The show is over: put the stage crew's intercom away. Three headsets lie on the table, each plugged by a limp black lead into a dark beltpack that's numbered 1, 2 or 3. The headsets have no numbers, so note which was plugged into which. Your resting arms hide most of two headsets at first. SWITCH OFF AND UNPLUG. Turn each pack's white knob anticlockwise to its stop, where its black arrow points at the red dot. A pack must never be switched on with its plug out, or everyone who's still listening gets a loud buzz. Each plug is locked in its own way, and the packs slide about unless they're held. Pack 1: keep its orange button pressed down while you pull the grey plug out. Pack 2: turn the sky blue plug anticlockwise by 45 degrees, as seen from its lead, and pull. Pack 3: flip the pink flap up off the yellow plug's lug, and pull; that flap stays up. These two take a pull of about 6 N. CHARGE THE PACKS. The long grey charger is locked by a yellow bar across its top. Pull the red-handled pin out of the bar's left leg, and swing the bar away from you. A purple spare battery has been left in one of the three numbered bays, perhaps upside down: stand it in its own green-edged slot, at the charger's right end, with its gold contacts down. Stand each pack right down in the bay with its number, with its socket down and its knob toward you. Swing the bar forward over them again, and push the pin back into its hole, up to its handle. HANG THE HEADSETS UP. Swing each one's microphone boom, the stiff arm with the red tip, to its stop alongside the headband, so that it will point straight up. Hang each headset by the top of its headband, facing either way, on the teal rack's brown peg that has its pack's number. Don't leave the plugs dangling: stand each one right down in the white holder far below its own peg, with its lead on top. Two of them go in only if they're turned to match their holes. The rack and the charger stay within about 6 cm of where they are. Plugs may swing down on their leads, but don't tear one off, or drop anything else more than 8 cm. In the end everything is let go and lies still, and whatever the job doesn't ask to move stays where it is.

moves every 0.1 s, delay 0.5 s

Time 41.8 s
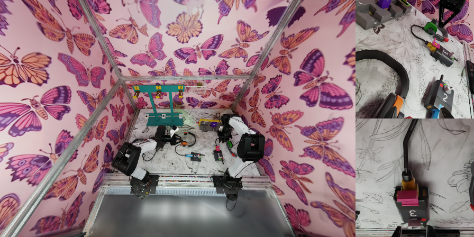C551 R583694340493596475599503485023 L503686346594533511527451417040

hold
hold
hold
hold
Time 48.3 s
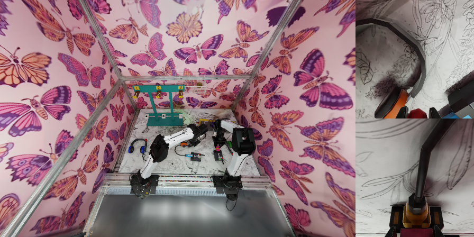C551 R579710335499590457600500496028 L525697343503598517555512417034

hold
hold
hold
R500498500508500500500
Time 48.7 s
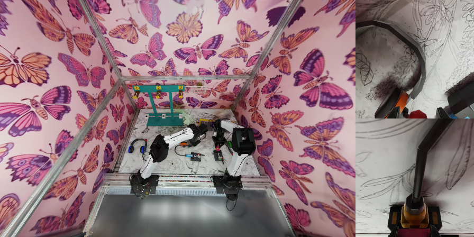C551 R579710335499590457600500497028 L525697343504598517555512418034

R500497500517500500500
R500495500524501500500
R499494504528501500500
R499494510530501500500
R499493512532501500500
R499493512532502500500
R500493512531502500500
R500493512531502500500
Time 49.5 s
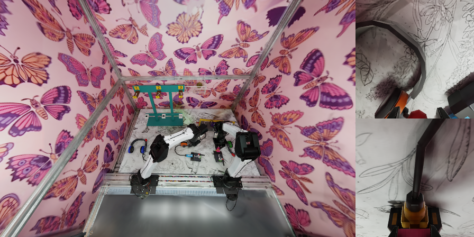C551 R579709331499596472600500497028 L525697343504598518555512418034

R500494511531502500500
R500494510531502500500
R500493510530502500500
R500494509530502501500
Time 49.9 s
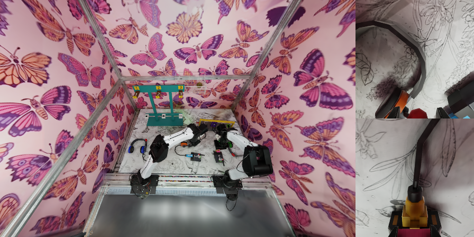C551 R579707331500600501600500498028 L525697343504598518555512418034

R500494508529502501500
R500495508525503501500 L496492500
R500496508519503501500 L494485500
R500495509514502501500 L493480500
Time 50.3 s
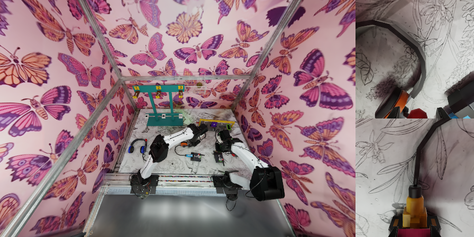C551 R579706330501595530600499498028 L525697343504598518555512418034

R500495509512502501500 L494478500
R500496508510502501500 L496479501
R500496508509502501500 L496482502
R500496507509502501500 L497485503
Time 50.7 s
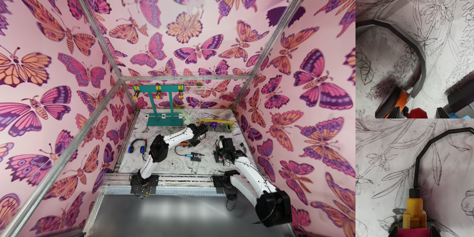C551 R579705329502585553600499498028 L525696343504598517555512417034

R500496506508502501500 L497486503
R500496505508502501500 L496486504
R500496505508502501500 L496485504
R500496506507502501500 L498487504
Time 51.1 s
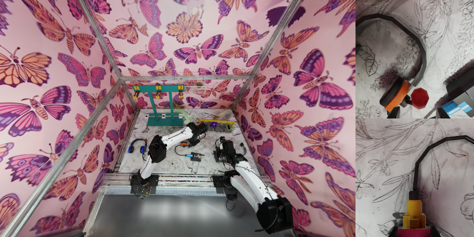C551 R579704330503581558600499497028 L523691342504598517555512417034

R500496506505502501500 L499489504
R500496506504502502500 L500492504
R500496506504501502500 L500493504
R500496506504501501500 L500494504
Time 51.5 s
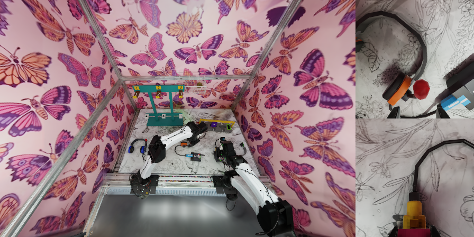C551 R579704330503578562600499497028 L522689342503599517555512417034

R500496505503501501500 L501494504
R499496504 L501495504
R500497503 L501496503
R500497503
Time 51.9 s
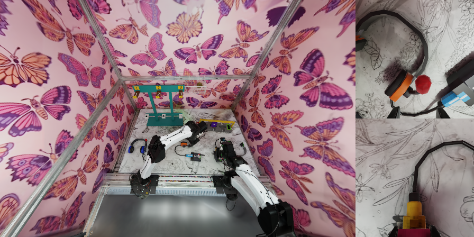C551 R579704330503577563600499497028 L522688342503599517555512417034

R500497503
R500497502
R500497502
R500497502
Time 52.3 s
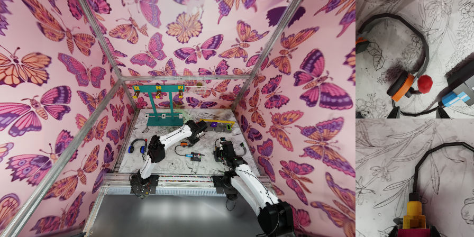C551 R578704330503577564600500496028 L522686343504598518555512417034

R500497502
R500497502
R500497502
R500497502
R500497502502500500516 L500501500500499500465
R500497502502500500516 L500501500500500500465
R500498501501500500512 L500501500500500500485
R500501498
R500502497
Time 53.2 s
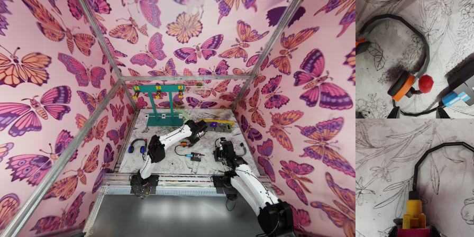C551 R579704331503577564600500496028 L522686343504598517555512417034

R500502497
R500502497
R500502498
R500502498
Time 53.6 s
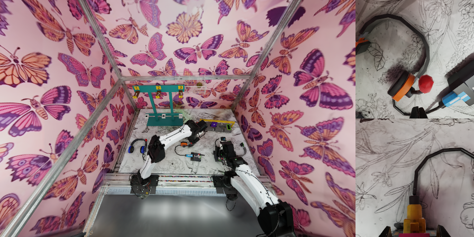C551 R579703332503575567600500496043 L522686343504598517555512417000

R500501498
R504488492498501500500 L502509500
R508475486497502499500 L505519499
R510462482497504499500 L507526498
R508471485497503499500 L507519499
R515478489492505499500 L513518500
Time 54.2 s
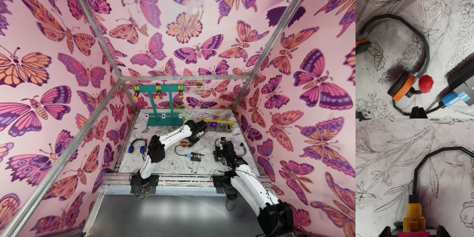C551 R579703331503575566600500495043 L522686343504598517555512417000

R523483492487507498500 L517519501
R527473497487508499500 L520526499
R516477499491503500500 L517527497
R514478498491501501500 L516531497
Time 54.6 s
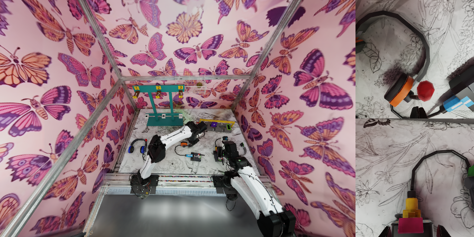C551 R580692329504574567600500494043 L522692343503599517555512417000

R515478497489501501500 L515531497
R519472500489502502500 L515532497
R514477500492501502500 L513530497
R510483497492499503500 L510529496
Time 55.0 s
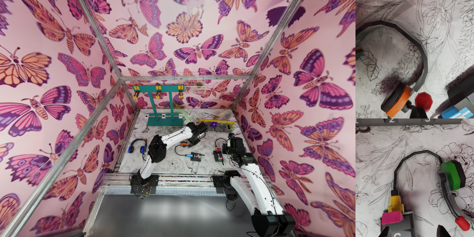C551 R589684328514580558598498480043 L526694343506598518555512417000

R507487496492498503500 L507526496
R508484498494498503500 L506525496
R506485499496498503500 L505525496498500503500
R503490498496498503500 L505525496498500503500
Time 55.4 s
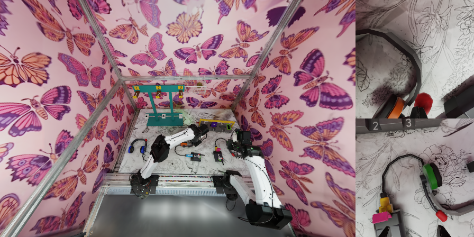C551 R596675330517585550596497473043 L529699343506598518555512418000

R501492498496497503500 L504525495498500503500
R501493499497497502500 L504523495498500503500
R502493499497498502500 L503523494498500503500
R502493500497498502500 L503523494498500503500
